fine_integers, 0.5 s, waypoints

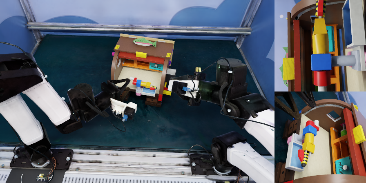R 184 -138 203, 55 77 -33, 65 -14 75, 28. L 226 26 146, 72 -70 -1, 3 4 -100, 43. Camera -296 -34 686, 67 3 -74, 4 -100 0
18402,-13841,20331,-15201,-20426,-18077,2765,22579,2575,14582,-6923,17606,-17124,4281

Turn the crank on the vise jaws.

18413,-13843,20348,-15189,-20447,-18096,2806,24519,702,14009,-7954,18253,-16876,3642
